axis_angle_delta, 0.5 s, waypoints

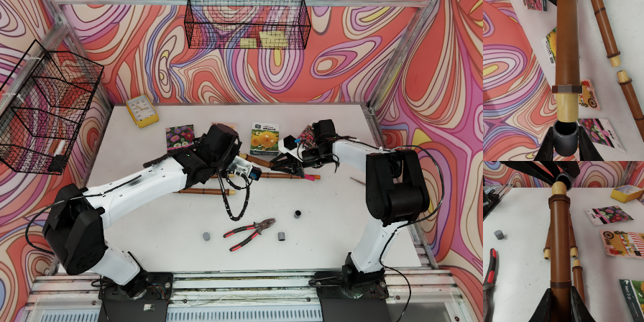R 336 -97 132, 0 93 -36, 100 0 1, 19. L 341 36 194, 69 -29 -66, -54 39 -74, 21. Camera -144 14 854, 57 -1 -82, -1 -100 1

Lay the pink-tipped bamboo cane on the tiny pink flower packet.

right position: 0.0 0.0 0.0; rotation: 0.14 -0.99 0.01 0.1; gripper: 0.0
left position: -0.4 -0.5 -0.4; rotation: -0.29 0.80 -0.52 0.5; gripper: 0.0
